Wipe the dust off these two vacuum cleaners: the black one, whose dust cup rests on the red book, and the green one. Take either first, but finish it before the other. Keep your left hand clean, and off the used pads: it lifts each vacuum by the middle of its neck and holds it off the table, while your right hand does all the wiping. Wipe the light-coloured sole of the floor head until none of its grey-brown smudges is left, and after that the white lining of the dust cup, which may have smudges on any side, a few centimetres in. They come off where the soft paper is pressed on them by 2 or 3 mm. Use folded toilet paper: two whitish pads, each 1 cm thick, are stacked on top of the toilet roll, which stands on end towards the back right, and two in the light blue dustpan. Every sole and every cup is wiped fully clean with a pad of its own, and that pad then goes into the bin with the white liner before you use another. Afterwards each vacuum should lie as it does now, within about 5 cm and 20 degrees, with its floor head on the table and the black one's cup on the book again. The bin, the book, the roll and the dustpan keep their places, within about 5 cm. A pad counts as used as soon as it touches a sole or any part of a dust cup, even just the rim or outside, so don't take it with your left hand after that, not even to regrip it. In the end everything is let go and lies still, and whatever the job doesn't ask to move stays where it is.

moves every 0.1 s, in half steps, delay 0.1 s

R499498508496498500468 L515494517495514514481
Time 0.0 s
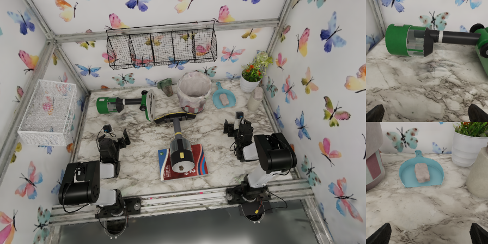C557 R568724398500528596600496501092 L410720380484529595598497517092

R499498516492496499468 L528488532492528525481
R497496534488494499483 L544478555489546541489
R496488550486492499500 L555470568486560551500
R493490564482488501500 L561478575482568559500
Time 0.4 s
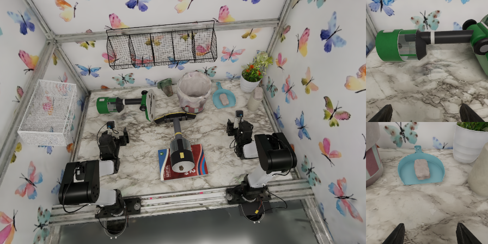C557 R568725401500533594600496502061 L413718386492531595599508506073

R491504568476486500500 L559490571477572560500
R491520571470484500500 L553502568473574562500
R487536569464482499500 L547508566473574564500
R487538567464482499500 L537508567473574564500
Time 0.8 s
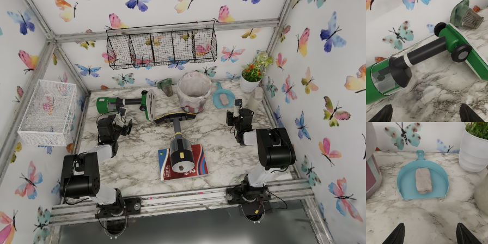C557 R567722414495540591600496507061 L420712400512539591590535473073

R487536567466482499500 L531512567473576564500
R489536567466484499500 L517518567471576562500
R489538565466484499500 L507524567471576562500
R489536561468484500500 L491530566469574560500
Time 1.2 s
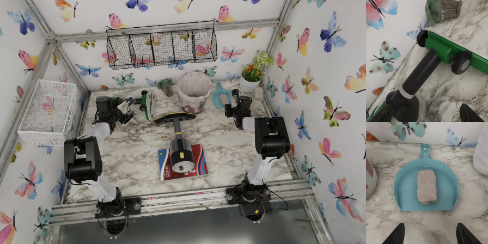C557 R566725425490551585599497514061 L423710414525552582564554446073

R490536557470484500500 L479536563470572558500
R492534550472486500500 L470540552470564550500
R493532542474488500500 L465542537471558542500
R494526522480490500500 L480540502474542524500
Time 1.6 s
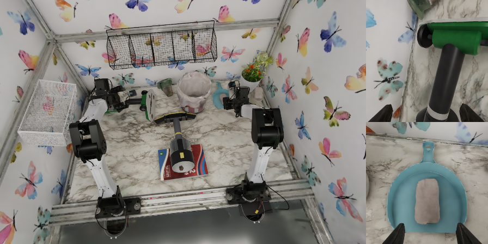C557 R565729438485562577598499520061 L418711433530569566521562425073

R496520504486494501500 L494534479479528510500
R496516494490496501500 L507528464482516501500
R498510498494496502500 L512514477490510497500
R498506502 L509506487494508496500
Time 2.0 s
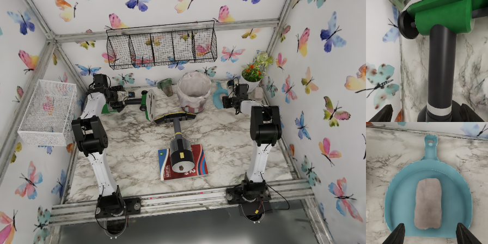C557 R565731439484567572598500522061 L416715433530577556506557418073

R498504504 L509504491496506496500
R500502504 L507504492496504496500
L504502496
hold
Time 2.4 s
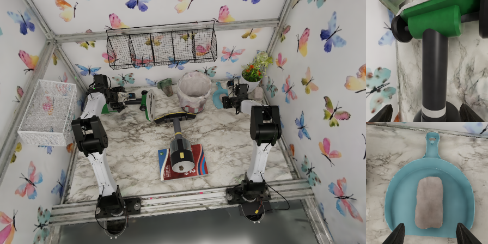C557 R564732439482568571597501523061 L417715432532578554505555417073

hold
hold
hold
L498500504
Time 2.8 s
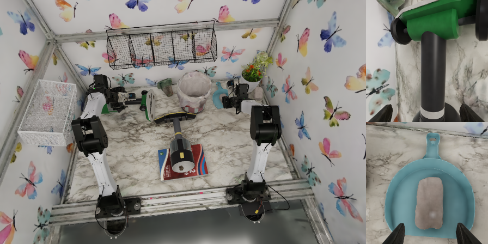C557 R564732440482568571597501524061 L417715432533578553505555417073

L498500502
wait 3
R495512518500504500500 L513522509
R491526533500508500500 L529544514
R489536537500510500500 L539560521500502500500
R492538529502510500500 L543570521
R493530519504508498500 L540566525
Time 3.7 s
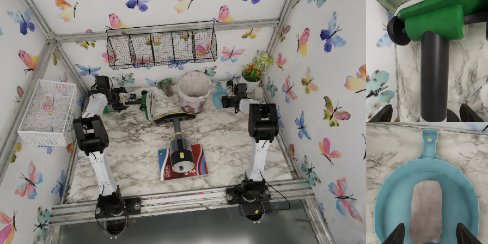C557 R565737443483569570598501522061 L419720434534577554505556417073

R495520520506506498500 L532556526
R497506518508506499500 L519536519
R497496516508506501500 L509516515502496504500
R495488512508504501500 L505496512506496504500
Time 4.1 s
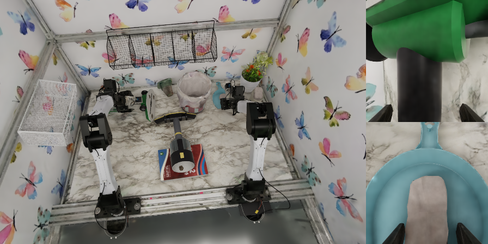C557 R564742444485570570598501520061 L423729436535578551504553415073

R495488510506504500500 L505490510506496504500
R495490508506504500500 L507492509504498504500
R495490508506504500500 L508494507
R496490506504502500460 L508494505502498504460
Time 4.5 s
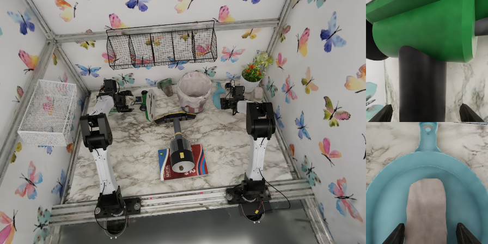C557 R564742445485569571598501520061 L423729437534578552505554416073

R498494504502502500460 L506494504502498502460
R500498500502502500460 L500492504502498502460
R502498500500502500478 L498496498500500500465
R502500498500500500492 L498496498500500500465
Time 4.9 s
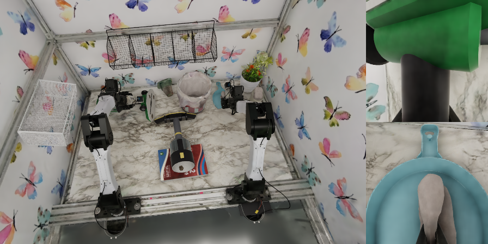C557 R563741446485567572598501519007 L424729438533578553504555417036

R500502496498500500495 L498496498500500500465
L500496498
L500496498
R500474494 L496482496
R501446490 L494468494
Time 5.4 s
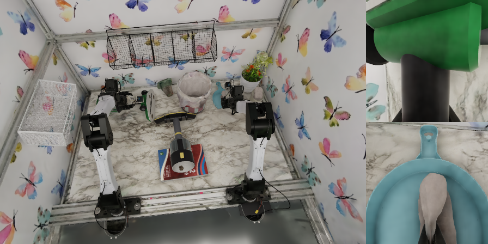C557 R563741446486567573598501519006 L424729438533578553504555417036

R497412466500496500496 L487444489
R490378445504492500496 L479422482
R475362410508486503496 L476394478
R461374381506480502496 L469368480510502499490
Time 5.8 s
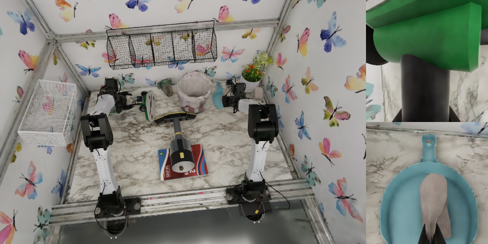C557 R564730442486567573598501519006 L424729435533581548505550413036

R442398363504472504496 L492350467519512489490
R434412363502466504496 L521334457526522480490
R424416366502462506496 L554332446528532468490
R420416370504458506496 L581346436527540458490
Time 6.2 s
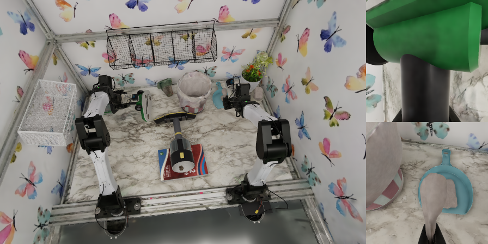C557 R556710423477562575596501529006 L421718429534582546505548412036

R407416373504454506496 L593366431524544452490
R399422374504450506496 L600380429520546449490
R389430381503446508496 L601380433520546447490
R382438385503442508496 L605372438522546446490
